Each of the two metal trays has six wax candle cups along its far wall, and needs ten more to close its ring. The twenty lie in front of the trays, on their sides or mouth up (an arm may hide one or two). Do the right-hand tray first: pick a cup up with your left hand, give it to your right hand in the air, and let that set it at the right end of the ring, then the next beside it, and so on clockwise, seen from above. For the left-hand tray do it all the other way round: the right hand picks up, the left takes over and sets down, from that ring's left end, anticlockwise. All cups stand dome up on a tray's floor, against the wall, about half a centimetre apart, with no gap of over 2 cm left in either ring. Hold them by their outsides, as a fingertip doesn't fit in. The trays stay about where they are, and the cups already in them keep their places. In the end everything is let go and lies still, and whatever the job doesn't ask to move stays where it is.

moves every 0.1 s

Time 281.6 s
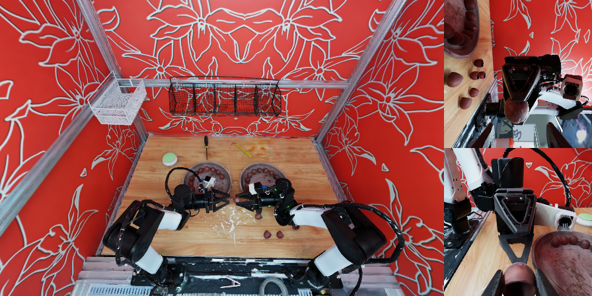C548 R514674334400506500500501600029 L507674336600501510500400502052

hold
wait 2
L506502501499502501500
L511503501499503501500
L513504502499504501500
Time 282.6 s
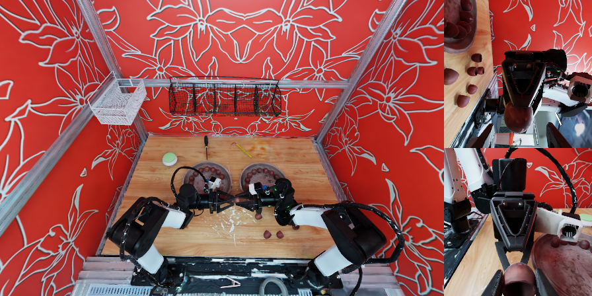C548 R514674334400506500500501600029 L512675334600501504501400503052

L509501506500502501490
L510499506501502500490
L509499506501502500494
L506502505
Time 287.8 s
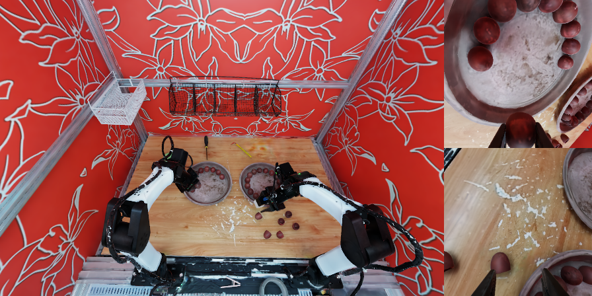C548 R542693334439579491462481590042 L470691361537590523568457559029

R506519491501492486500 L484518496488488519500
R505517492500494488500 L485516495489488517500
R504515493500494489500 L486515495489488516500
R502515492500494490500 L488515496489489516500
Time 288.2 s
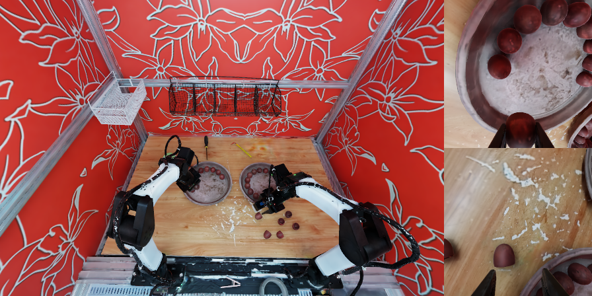C548 R543697334450586491455483588042 L468694362522596518568471567029

R501512492499495492500 L490514495491491514500
R501512493499496493500 L489513493491492513500
R501512494499496494500 L489513493492492512500
R500513494499496495500 L490514495492492512500
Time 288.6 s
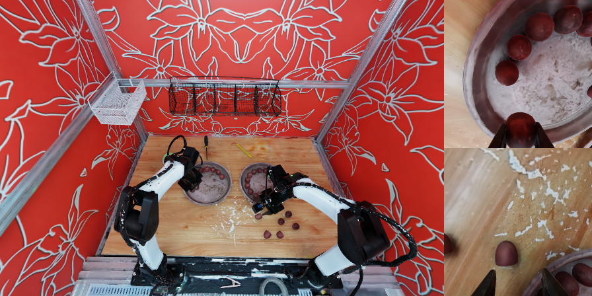C548 R544700334455589492452484586042 L467696362513598516567479571029

R500513493498496495500 L491514494492492511500
R500511492498497497500 L492511494493493509500
R500509491497497498500 L492507494494495507500
R500507491497497499500 L492505494495496506500
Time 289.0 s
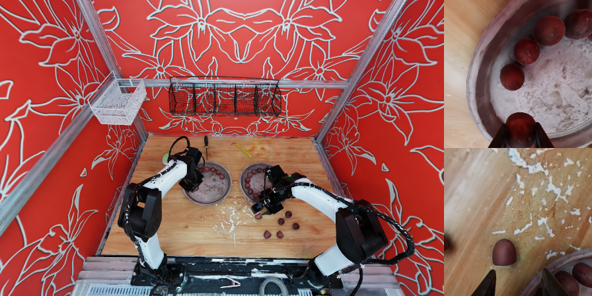C548 R544701335458590493450484585042 L466698363507599513566485574029

R499507490496497499500 L493505494496496505500
R499507489496498499500 L494506493496497505500
R499507489496498499500 L495506494496497504500
R500507490496498499500 L497504495497498503500
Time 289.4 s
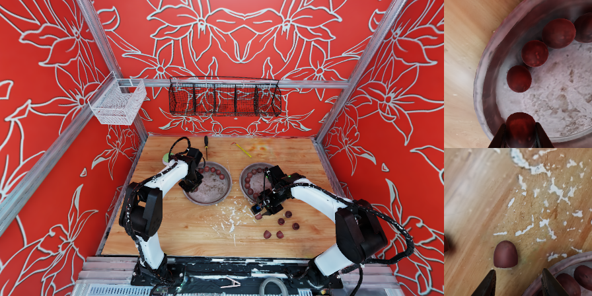C548 R543702334459591492449485585042 L465700361503599511564490576029

R501505492496499499500 L498502497
R501503494497499499500
R500501495
R500500496
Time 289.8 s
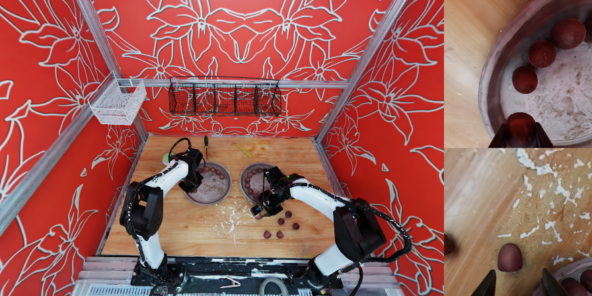C548 R543703333459591490448487585042 L465700361502600509564492577029

R500500497 L501499501
L501498501
hold
hold
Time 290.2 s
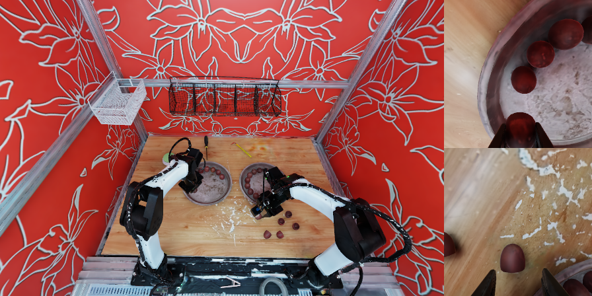C548 R544703332460591489448488585042 L465700361502600510564491577029

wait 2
R499507499497500499500 L500508499498501500500
R499514498495500498500 L500515498496501501500
R499516498494499498500 L500519497494501501500
R498513499495500498500 L500521497494501501500
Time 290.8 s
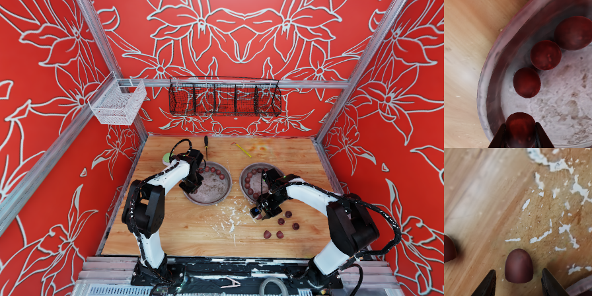C548 R544708331463591483448495585042 L465703360501600506564495577029

R498509501497500499500 L500519498495501501500
R497506503498500500500 L500515499496501500500
R498505504498500500500 L501514500496501500500
R497502505 L501511501
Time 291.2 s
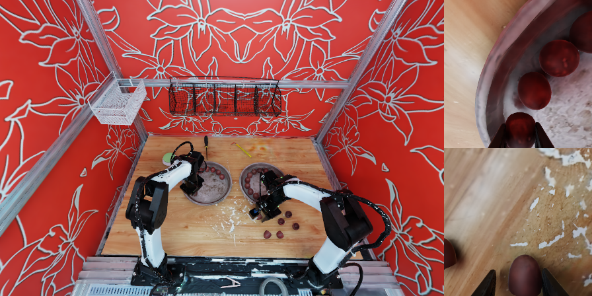C548 R544711330465591478447500585042 L464707360499600502564499577029

R497501506 L501510501
R496501507500500501500 L501510501498501500500
R496502507 L501511501497501500500
R496501507 L501511501
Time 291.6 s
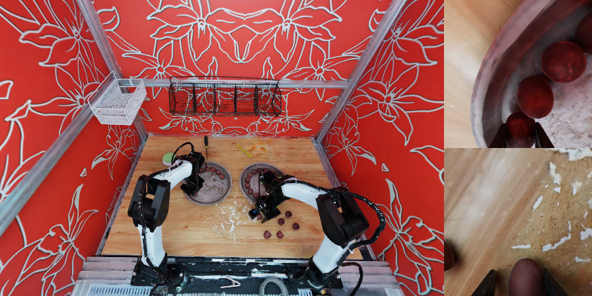C548 R544713329466591476447503585042 L464709360499600500564501577029

R496498507 L501507500
R496496508 L500504500
R496496508 L501503500
R496496508 L500503500
R496496508 L500503500
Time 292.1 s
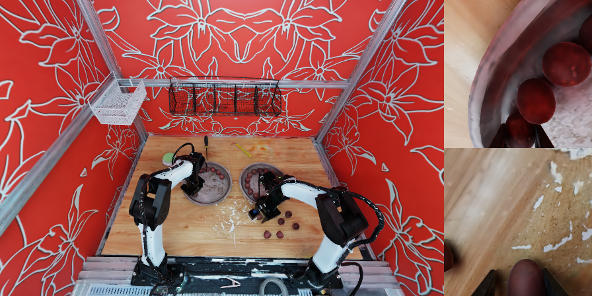C548 R544713330466591476447503585042 L464710360498600499564502577029

R496496508 L501503500
R497497506 L501503500
R499499504 L501502500
hold
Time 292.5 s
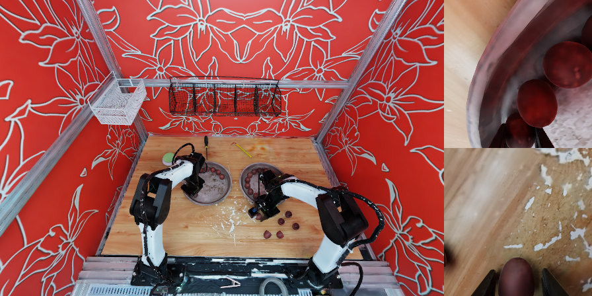C548 R543712331464591477447500585042 L465711360498600498564502576029

hold
hold
hold
hold
R500500500499500499481 L500500500500500500514
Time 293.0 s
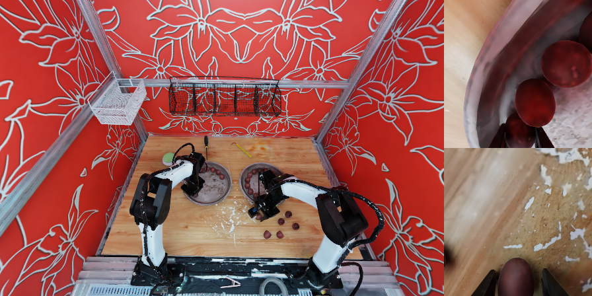C548 R543712331464591477447500585042 L465711360499600498565502576029

R500500500499500499481 L499500500500500500511
R500500499499500499490 L499500500500500500506
R502500497499501499494
R502500497499501499494
R502500497499501499494
R502499497499500499504 L500499499
R501498497500500500500 L500498499
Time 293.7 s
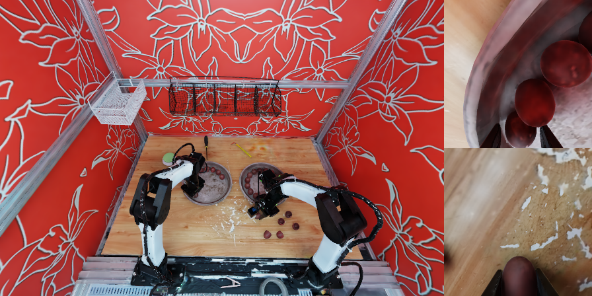C548 R543712332464591477447500585029 L465711360499600498565502576039

R501488498504500501500 L500488500504500499500
R501478499508500503500 L500478500507499498500
R501469500511501505500 L500469500510500496507
R500465500512501506500 L501462499513500494507
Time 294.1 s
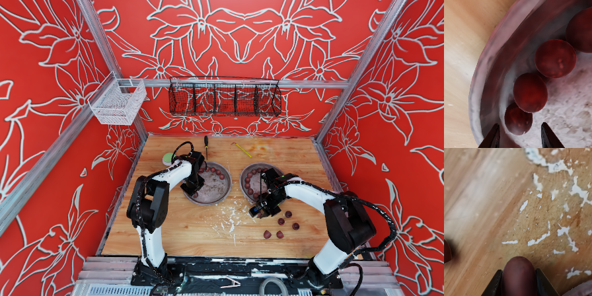C548 R543706332461591484447492584029 L465706360501600504565496576043

R500473500507501504500 L504468496512501492510
R500481498503501503500 L507477494510502490506
R497485498497501503500 L514485489508503488500
R493480500495501505500 L521487486508503486500
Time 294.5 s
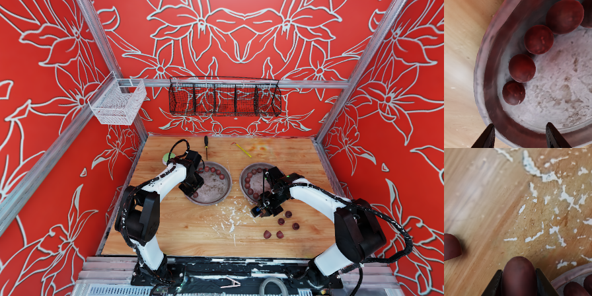C548 R543701331459590486447489584029 L467700358510599512565484574051

R484474504492502507500 L529483482510504484500
R477473505489502508500 L536479481511504482500
R477479502487502507500 L537479483511503483500
R474481499485502507500 L538479483510502483500
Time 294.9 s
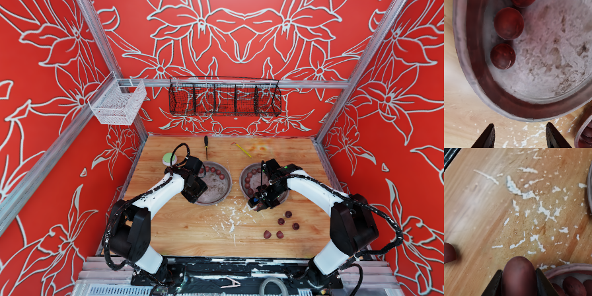C548 R537693334453586480449492586029 L476696351525595519566469568051

R470481496484502508500 L538481482509501483500
R468481497484502508500 L537481481509501483500
R468484497483502508500 L538480481509501482500
R469486497482503508500 L539478481510501480500
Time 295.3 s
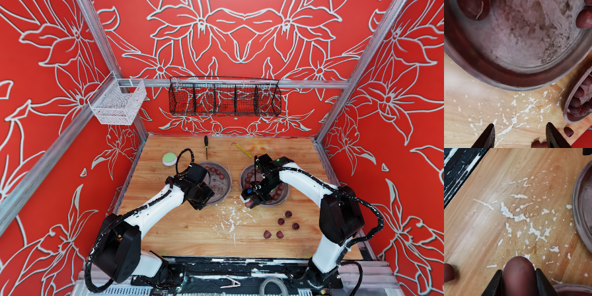C548 R529689336447579470451500587029 L486692343539589524564456563051

R473489496484502508500 L535480485509501482500
R474492495484502508500 L535480486510501480500
R477494495484502508500 L533480489510501480500
R480495497486502508500 L528483491510501481500
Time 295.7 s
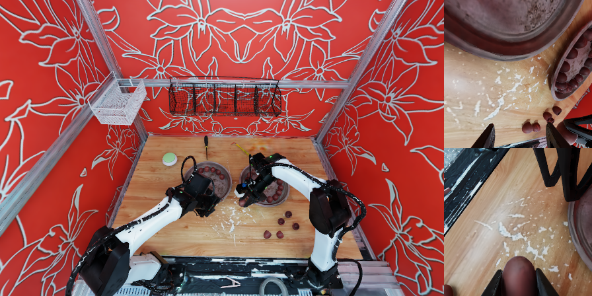C548 R522688336441571460452509587029 L495689336552581528558443557051

R483498496487502508500 L526482494510501481500
R485499496488502507500 L524482497511501480500
R487499497489501507500 L523482497510502481500
R489499498492501505500 L518483500509501484500
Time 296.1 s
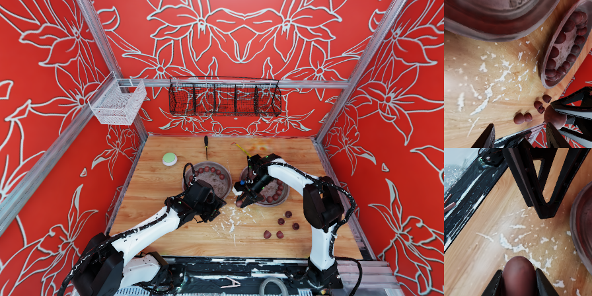C548 R519689335437563454453516587029 L500689333563572531551432553051

R490500498493501505500 L518482502509502484500
R491501498493501505500 L517484502510502483500
R491503497492501505500 L517486501510503482500
R492504498493500504500 L515484501509503484500
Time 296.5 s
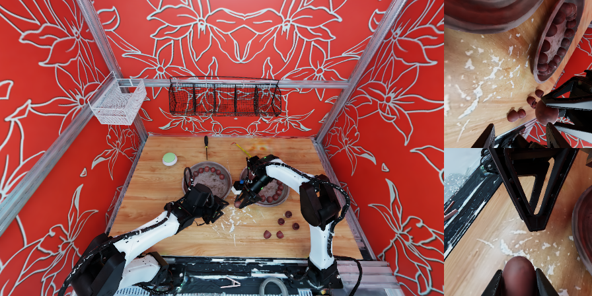C548 R517690335435558451453520586029 L503690333570564533545425549051

R493504498494500504500 L516482503510503483500
R494503498495500504500 L516482504511503482500
R494502499496500504500 L514486503510503483500
R495501499498500504500 L512486502507503487500
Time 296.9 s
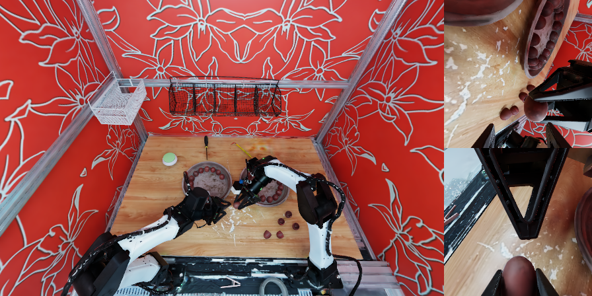C548 R517691334434555449454523586029 L506690333577554535538418543051

R496501499499500503500 L510484503506502490500
R496501499 L507484503505501492500
R497501499 L505487502504501493500
R497501499 L504489501503501494500
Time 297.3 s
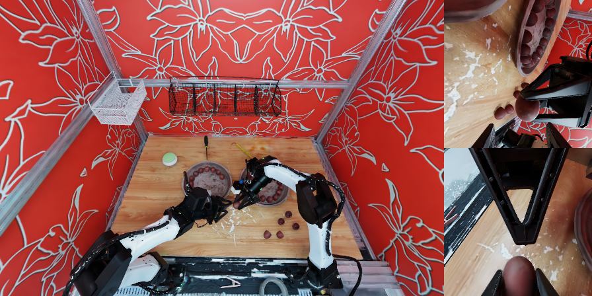C548 R516691335433555449454523586029 L507688333579550535535416541051

R497501499 L504491500503501495500
R497501499 L503493500502500496500
R498501499 L501495500502500497500
R498501499 L500496500
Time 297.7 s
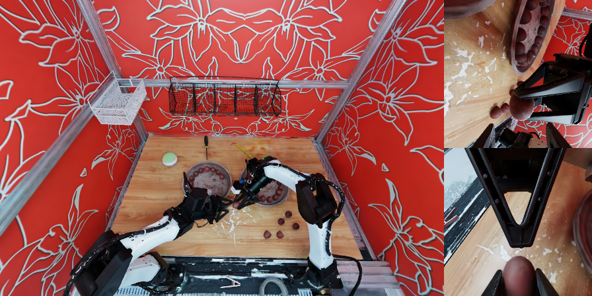C548 R516691335432553449453522586029 L508686333581546535532414539051

R499501499 L500497500
R499502499 L500497500
L500498500
hold
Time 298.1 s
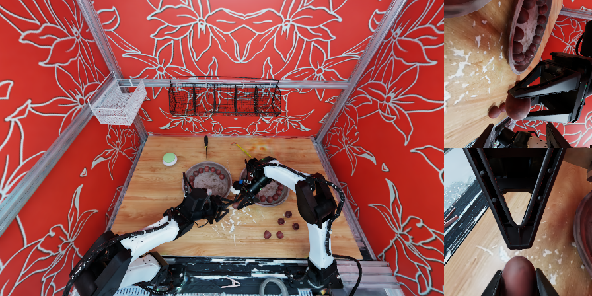C548 R515691334432553449453522586029 L508686333582545536531413539051

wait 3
L505504503498500502500
L509508505497501503500
L511509507496501503500
L512507508497501503500
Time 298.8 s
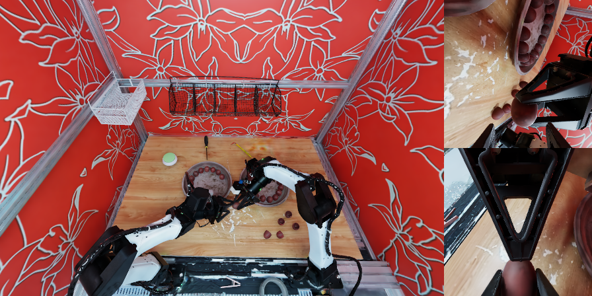C548 R515691334432553449453522585029 L509689334581548534534415541051

L512502508
L512501507499502502500
L511502507
L511502507499501502491
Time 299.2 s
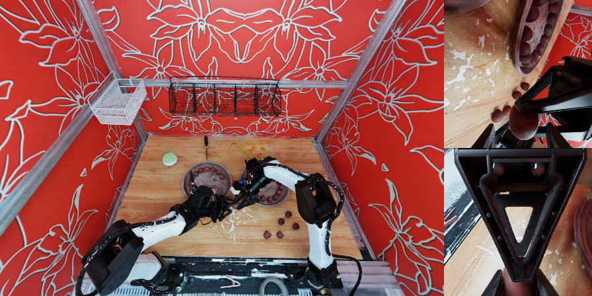C548 R515691334432553449453522585029 L512690335581550532535416542051

L511503506499501502491
L510502506499501501494
L507500505
L505499505
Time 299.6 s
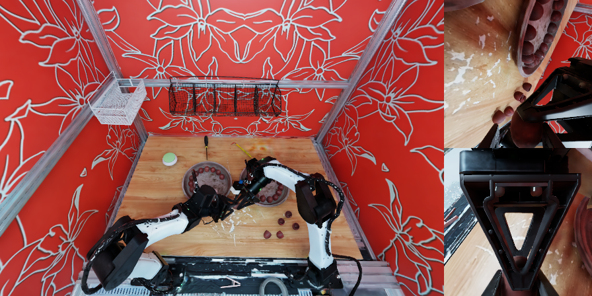C548 R515691334432553449453522585029 L513691335580551530537417543043

L505497504
L505498504
L505497504
L504498504
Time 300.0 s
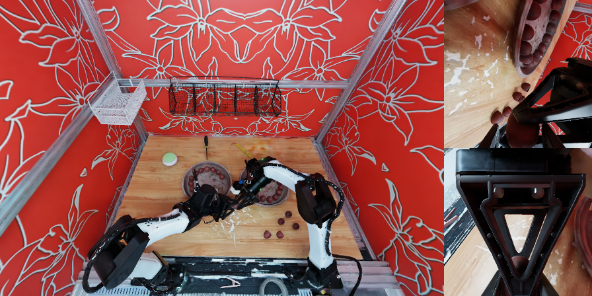C548 R515691334432553449453522585029 L514691336581551530536417542043

L502500502
hold
L500502500
hold
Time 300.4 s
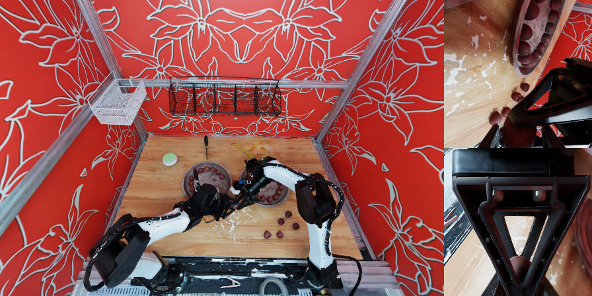C548 R515691334432553449453522585029 L515690336581551530536417542043

hold
L499501500500500501481
L499501500500500501481
L499501500500500501490
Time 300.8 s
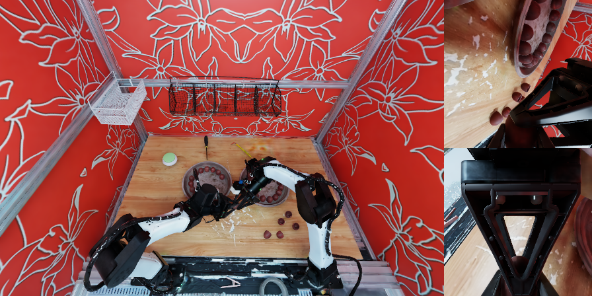C548 R515691334432553449453522585029 L515691336581551530537417542029

L500500500500500500495
L500500500500500500495
L500500500500500500495
R501500500500500500523 L500500500500500500505
R501500500500500500523
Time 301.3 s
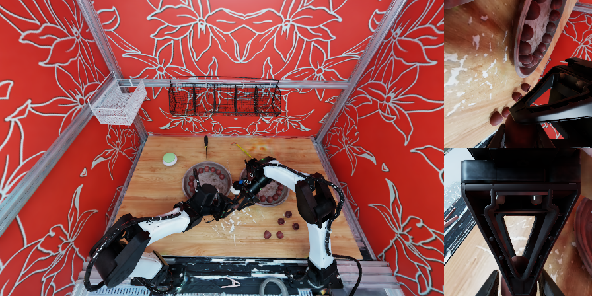C548 R515691334432553449453522585044 L515690336581551530537417542029

R501500500500500500515
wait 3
L499500500
hold
R506503502498502499500 L495498499501499500500
R510506504497503498500 L492496497
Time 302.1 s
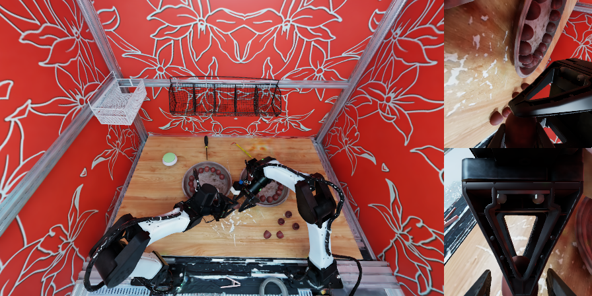C548 R516692334432553449453523585051 L515690336581551530537417543029

R513506505496504498500 L488493496502498499500
R515506506496505497500 L486490495502497499500
R513501504498504497500 L485491496499496502500
R510496501500502497500 L485494499496494506500
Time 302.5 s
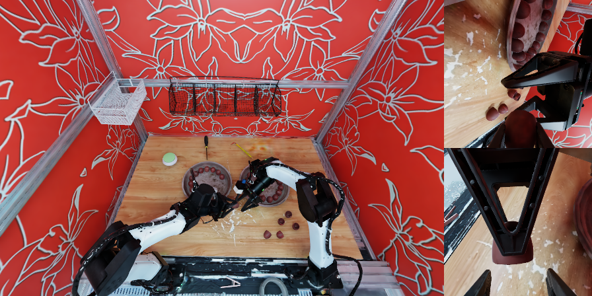C548 R519693335431553450456525586051 L513686335581550532535416542029

R512489496506498495500 L477497505491491511500
R516483492511496494500 L471494513489488514500
R525480484516494493490 L462496518487486515500
R531479479519492493490 L455504518485486517500
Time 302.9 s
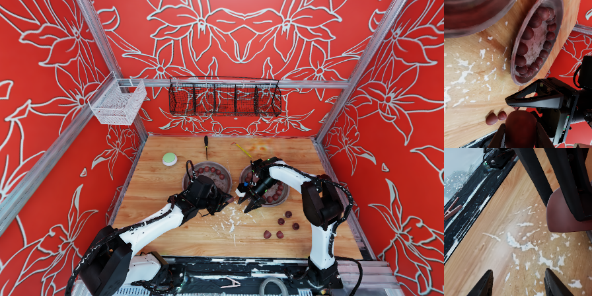C548 R523691332436560452454521586045 L506682341571561536538424552029

R527484483516494494494 L461512509487489515500
R529491483516494493500 L461517507486491516500
R532497482517494492500 L460521508485492516500
R530498484516494493500 L463518510487492514500
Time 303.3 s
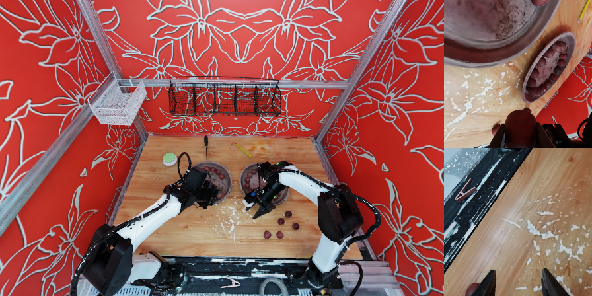C548 R532689324444569455449514585042 L495684347558573536541436566029

R530498486519493494500 L461516511487491515500
R532501487521493494500 L460518510486491516500
R527503490517494494500 L467515507488493514500
R526504492520494494500 L466518506487492515500
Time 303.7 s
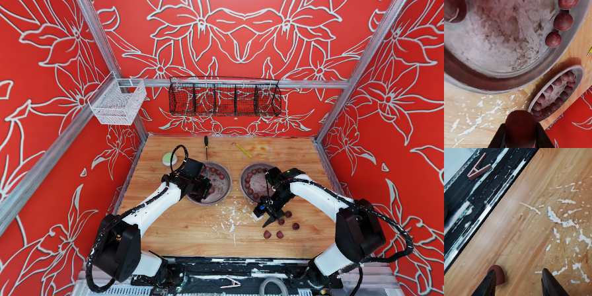C548 R540690317451578462444505582042 L486687353545583533541449576029

R525507493522493494500 L467519503485491516500
R526513491524492492500 L467521505484489518500
R522513494525491492500 L467522505483487520500
R513509503520493494500 L475518497486490515500
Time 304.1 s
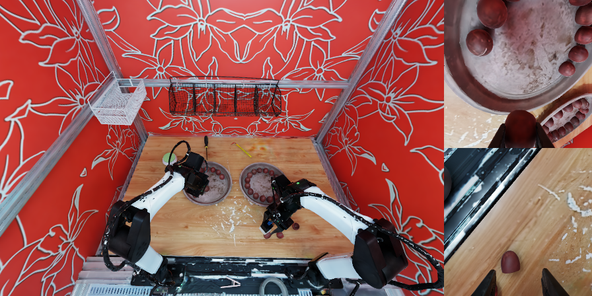C548 R548694311459587472437495578042 L479691357529592526540464584029

R509511506519493494500 L478518494486489515500
R506512509519494495500 L480517491486488514500
R506512507519494495500 L483516493487488514500
R503509509517495496500 L485516492489490512500
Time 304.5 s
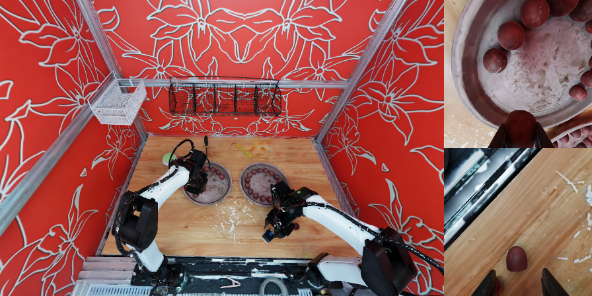C548 R550699309466592480432490572042 L476695359516597519535476590029

R501506512515497498500 L488514490490492510500
R500506512513498498500 L490512489491494509500
R500506511512498499500 L491511491492494508500
R499505510511498499500 L491511491492494507500
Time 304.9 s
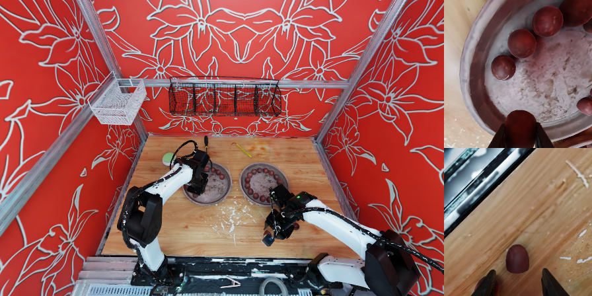C548 R551702310469594486429487569042 L475697359510598515532482593029

R499504510511498499500 L491511491492494507500
R498500510510499500500 L492509490493496506500
R498497510509500501500 L493506490494497505500
R498495510507500501500 L493504490495498504500
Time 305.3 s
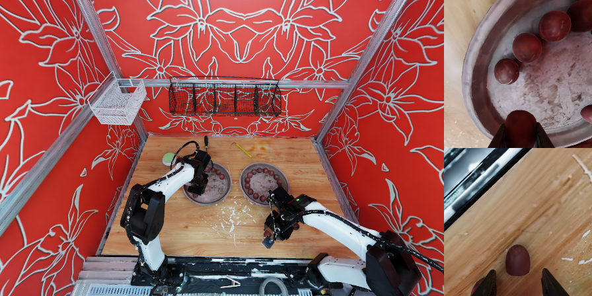C548 R551704310470595489428485568042 L474699359507599513530485594029

R498496509506500501500 L493504490496498504500
R498496508506500501500 L494504490496498504500
R498496508506501501500 L495504491496499503500
R498496507505501501500 L496504493497499502500
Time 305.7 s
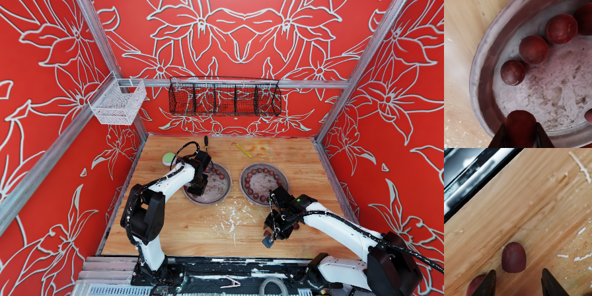C548 R551703312470595492428482567042 L473699357505599511529488595029

R499497504503501500500 L497504495
R500499502 L498503497
L498503498
L499503498
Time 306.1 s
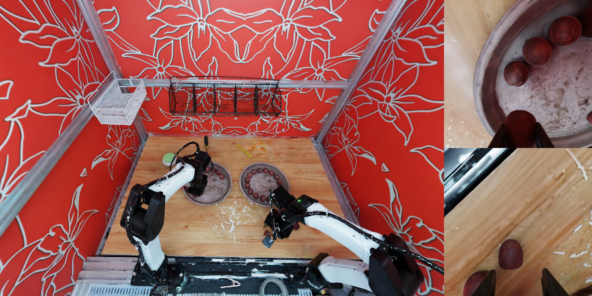C548 R551703312470595494428481566042 L473699357504599511528489595029

L499503498
L499502498
hold
hold
